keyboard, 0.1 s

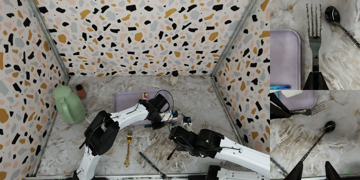R 236 732 278, 4 89 46, 100 -1 -6, 39. L 158 799 401, 47 88 5, 12 0 -99, 11. Camera 875, 0 77 64, 100 0 0

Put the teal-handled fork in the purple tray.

L> a2 w2 q1 x11
